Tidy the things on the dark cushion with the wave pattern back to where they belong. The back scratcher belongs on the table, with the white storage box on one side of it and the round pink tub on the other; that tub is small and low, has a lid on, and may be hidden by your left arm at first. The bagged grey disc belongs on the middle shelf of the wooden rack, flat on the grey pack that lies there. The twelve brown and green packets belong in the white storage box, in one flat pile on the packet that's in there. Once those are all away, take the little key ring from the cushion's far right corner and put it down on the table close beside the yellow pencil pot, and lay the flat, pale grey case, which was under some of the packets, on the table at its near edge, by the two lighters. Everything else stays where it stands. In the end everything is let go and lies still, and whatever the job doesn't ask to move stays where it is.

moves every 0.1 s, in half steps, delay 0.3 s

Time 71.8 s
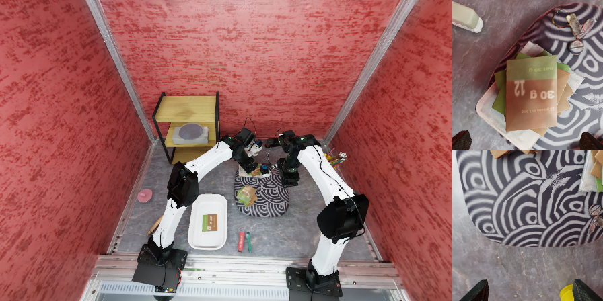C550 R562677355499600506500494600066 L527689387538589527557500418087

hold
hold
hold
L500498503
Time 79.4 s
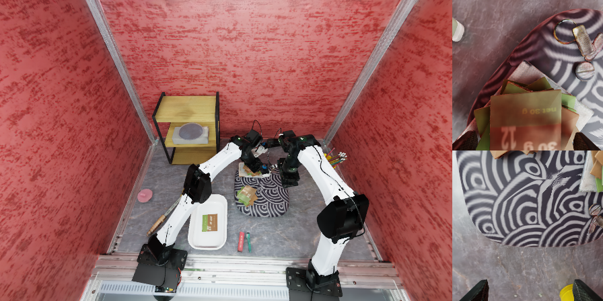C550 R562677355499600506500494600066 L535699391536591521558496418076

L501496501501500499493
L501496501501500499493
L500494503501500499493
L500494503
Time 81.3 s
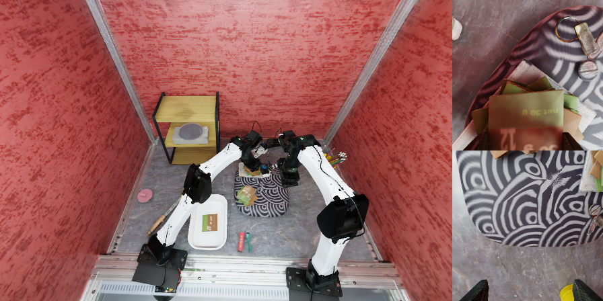C550 R562677355499600506500494600066 L535701391536591521558496418055

hold
L497498497
L497498497
L497498497
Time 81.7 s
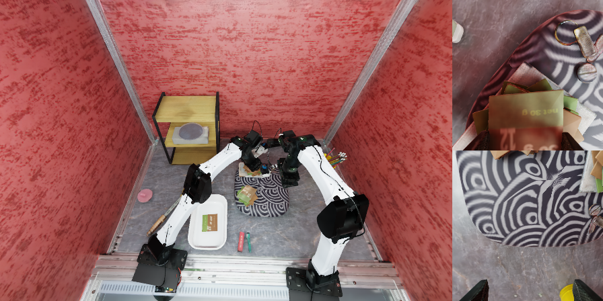C550 R562677355499600506500494600066 L536700392537591521558496418055

L497498497
R498502496500516500521 L491474489
R497504495500532500521 L485448484499496501500
R497508492499544501511 L468450461499488501500
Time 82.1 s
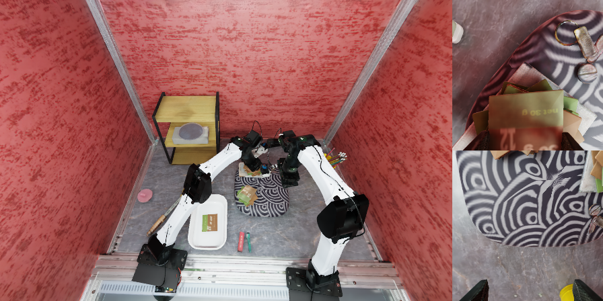C550 R562677355499600506500494600066 L536700392537591521558496418055

R498508490499550501500 L454460443501478501500
R497504492500542500500 L459474447503478500500
R495500493503542500500 L471476458510474495500
R495500493503542500500 L475490467514470494500
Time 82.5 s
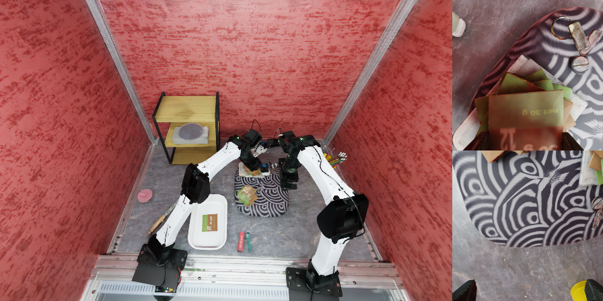C550 R562678355499600505514496599086 L532697388535592520560495420055

R494500492503538500500 L467508465508470497500
R495498493504540501500 L464504462510468498500
R494496492504542501500 L467494465512464495500
R495494493504540501500 L467494465511466497500
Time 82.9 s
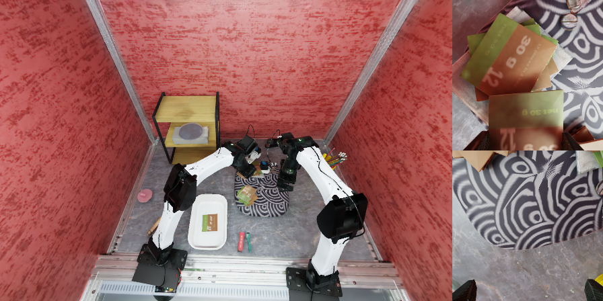C550 R562680354500600503533497594086 L524694375532592523568495427055

R494492492506540500500 L464494462511466497500
R494492492507542501500 L460498461510464498500
R495492490507538501500 L458504463508466500500
R494490492507540501500 L457504459508464500500
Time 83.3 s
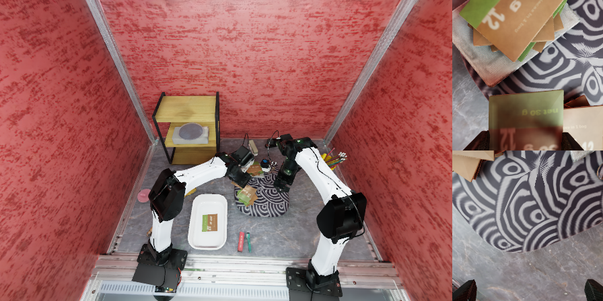C550 R561681353501600501551499586086 L517695366528592528577496436055

R495490493507542501500 L455504457508464500500
R494492495507538501500 L455504460507466501500
R494492492504540501500 L454504459507464501500
R494492492504542501500 L451506456507462501500
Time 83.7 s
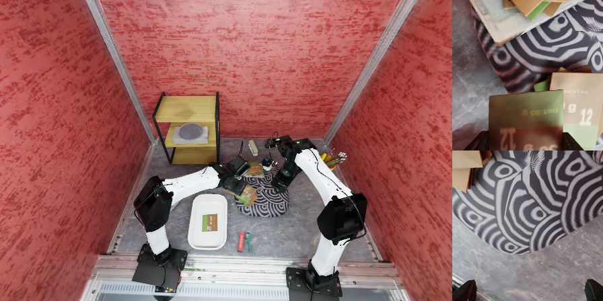C550 R561682352501600501566499575086 L510695356525591534585496447055

R494492492507538501500 L449510458506464502500
R494494492506540500500 L446508455506462502500
R494492492506542502500 L442508451506460505500
R494490495507538501500 L441512452505464507500
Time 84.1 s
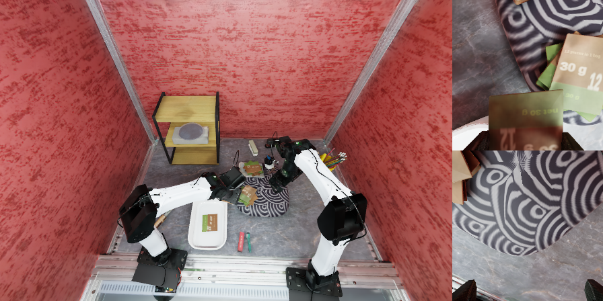C550 R560683351501600500579499561086 L503695346521590538591496460055

R495492493507540501500 L436512448505462510500
R494492492506542502500 L430514449505460510500
R493492493506538502500 L433514451503462511500
R493492493506540502500 L429514450503462511500
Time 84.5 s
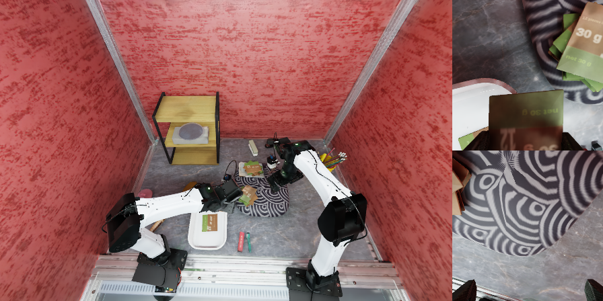C550 R560684350501600499589499546086 L497695337517589542596494473055

R491492492506542502500 L426514448505460512500
R491492492506538502500 L428514452505462512500
R490492494506542502500 L434524460505466512500
R490492494507542504500 L440532474506468514500
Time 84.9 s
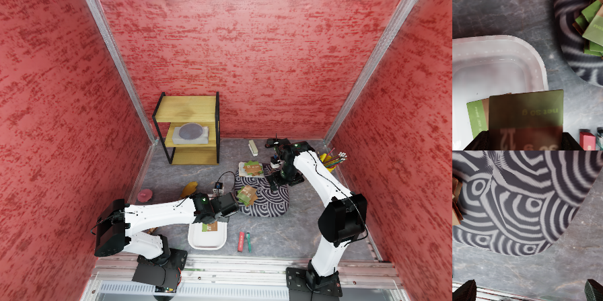C550 R560684349502600498596499528086 L490696327512589543599493486055

R490492494507538504500 L448534483506474514500
R490492494507532504500 L461534495508480512500
R491490495507528504500 L473530506508486512500
R493490496506522502500 L481528510509492511500
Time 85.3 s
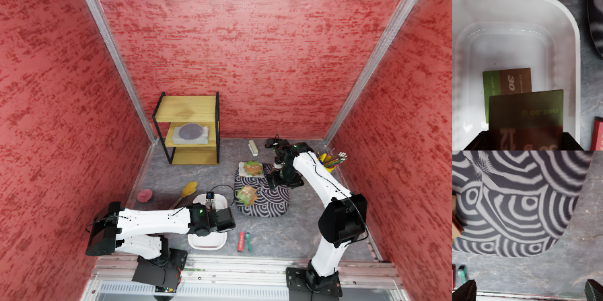C550 R560685348502600497600499509086 L484700318506590543600494499055

R493490496507518501500 L487524512509496511500
R491490498507516501500 L488526511509498511500
R493490496506514502500 L489524512508498512500
R494490498506514502500 L489526512508498512500
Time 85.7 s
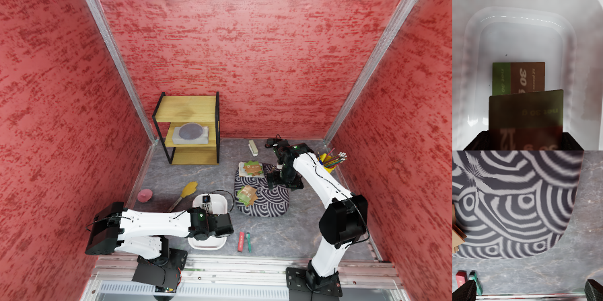C550 R559686348501600497600499496086 L481704317503590543600494505055

R494490498506514502500 L488526511508498515500
R496490496507510501500 L485520511508498515500
R496490496507506501500 L485514511508498515500
R496490496507502501500 L485510511508498512500
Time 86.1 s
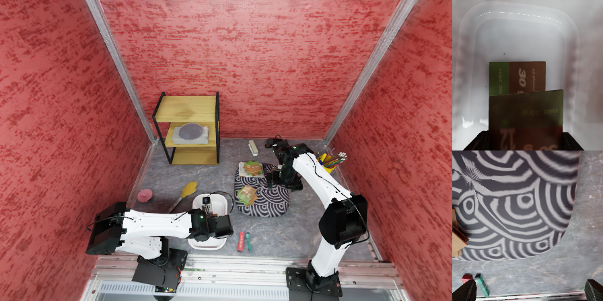C550 R559686347501600497599499489086 L481706317504590544600493505055

R494488500507502501500 L485510511509498514500
R494488500507500501500 L484510509508498515500
R496490499506500502500 L484508509508498515500
R499494499 L485506508505498512500
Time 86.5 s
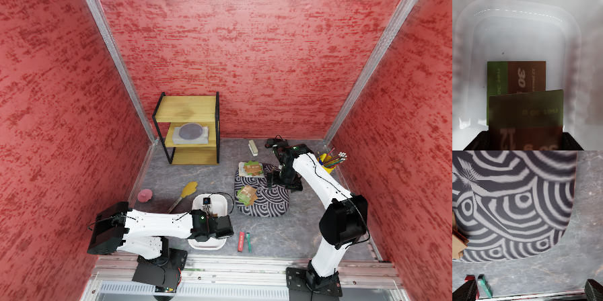C550 R559686347501600497599499486086 L482707317504590544600493506055

L489502506503500508500
L493498505
L493500502
hold
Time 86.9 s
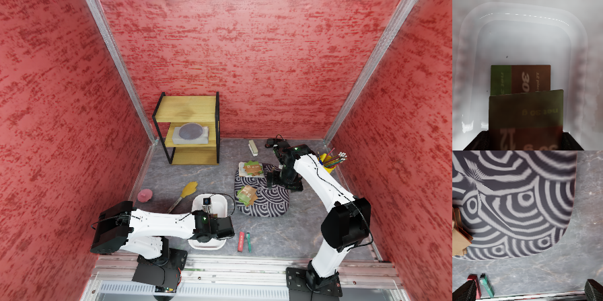C550 R558684347500600500599500486086 L481709318500589546600497506055

hold
hold
hold
hold
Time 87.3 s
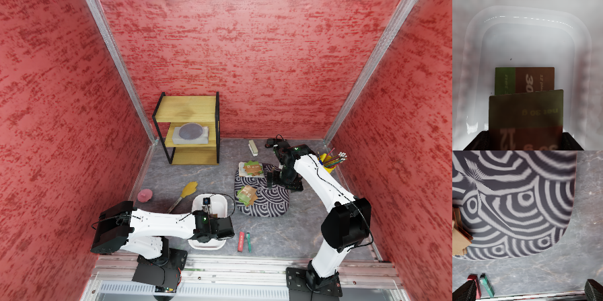C550 R558684346500600500599500486086 L480709318498588547600498506055

L501512514500500500500
L500522527
L499530534501498499500
L500526527
L508524518
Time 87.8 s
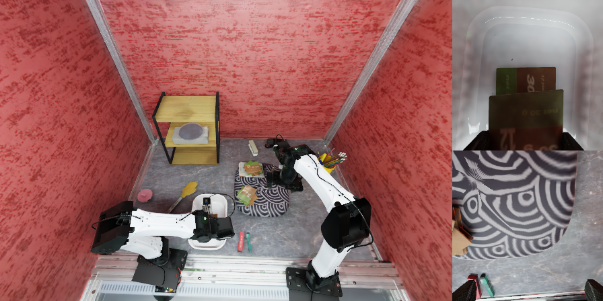C550 R558684346500600500599500486086 L479709319497588547600500506055

L511522515500500494500
L508524512
L506524511
L506522508
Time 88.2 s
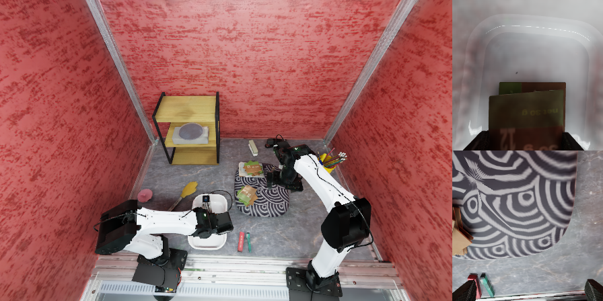C550 R558684346500600500599500486086 L478713323496588547600501507055

L507522507
L507522507
L507518504
L507512504
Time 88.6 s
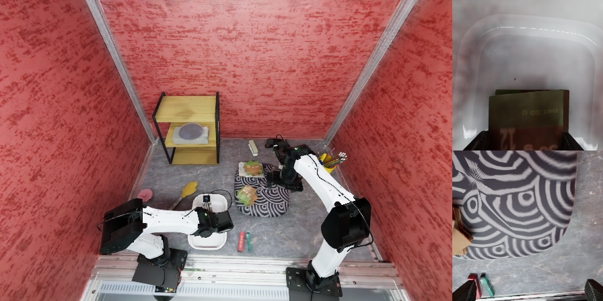C550 R558684346500600500599500486086 L478716325495588547600502507055

L507508501
L506506500
L504506498
L504506498
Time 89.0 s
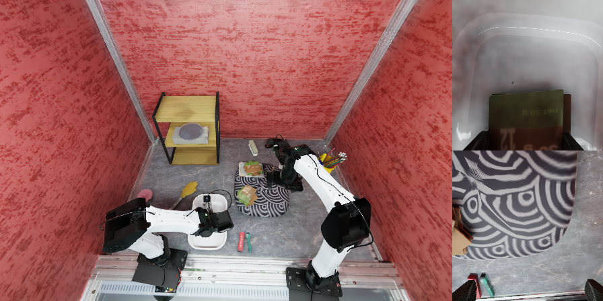C550 R558684346500600500599500486086 L478717325496588547600501507055

L503506500
L501506499
L501504499
hold
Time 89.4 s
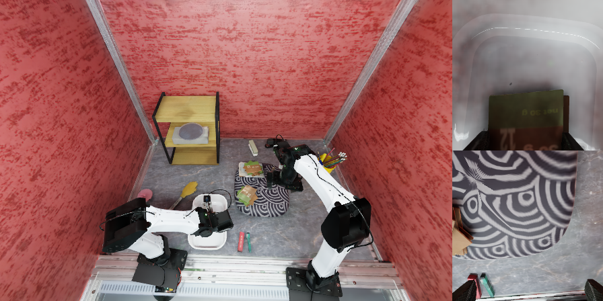C550 R558684346500600500599500486086 L478718326496588547600500507055

hold
hold
hold
L500500500500500500514
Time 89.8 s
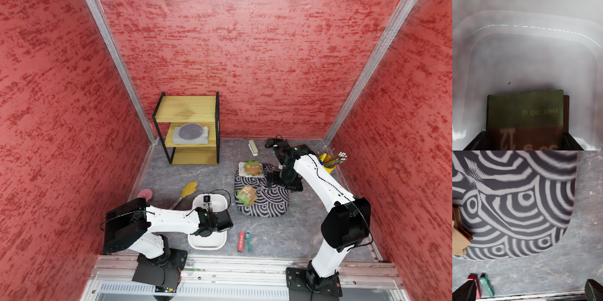C550 R558684346500600500599500486086 L479718326497588546600499507055

L500500500500500500514
L500500500500500500510
hold
hold
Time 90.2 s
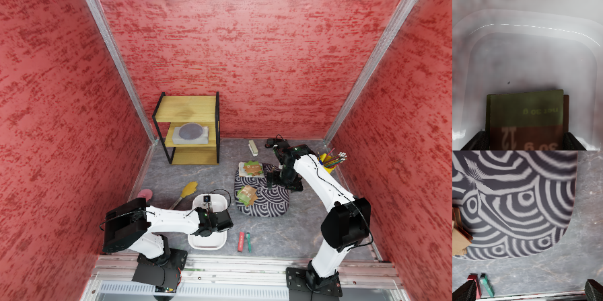C550 R558684346500600500599500486086 L479718325497589546600499507063

hold
L500470500
L499442499
L500416500
L501400501
L490408505504506498519
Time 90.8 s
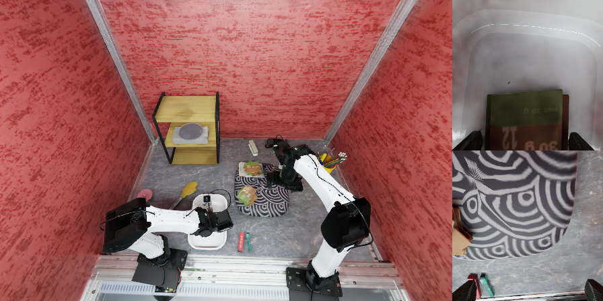C550 R558684346500600500599500486086 L479718325497589546600500507068

L481420507504510501519
L474434517507520501510
L478438528511528497500
L481446539515538492500
